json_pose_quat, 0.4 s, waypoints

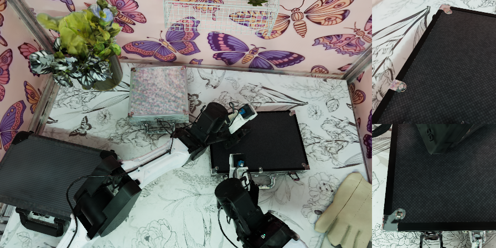R 296 -124 96, 69 9 -72, 13 -99 0, 8. L 474 -167 75, 44 -78 -45, -88 -48 -3, 37. Camera 141 -17 775, 42 5 -91, 10 -100 -1
{"right": {"position": [0.296, -0.124, 0.096], "rotation": [0.025, -0.924, -0.059, -0.376], "gripper": 0.008}, "left": {"position": [0.474, -0.167, 0.075], "rotation": [0.256, 0.728, -0.442, 0.457], "gripper": 0.037}}

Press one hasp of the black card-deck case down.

{"right": {"position": [0.299, -0.121, 0.096], "rotation": [0.024, -0.925, -0.060, -0.375], "gripper": 0.007}, "left": {"position": [0.468, -0.159, 0.047], "rotation": [0.247, 0.749, -0.445, 0.425], "gripper": 0.038}}
